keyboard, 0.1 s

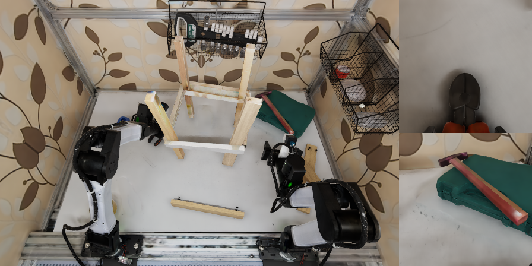R 316 772 454, 8 25 96, 99 4 -10, 93. L -168 853 598, 31 77 56, 87 1 -49, 41. Camera 873, 0 83 55, 100 0 0

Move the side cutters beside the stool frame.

L> d2 r11 s4 e2 x41
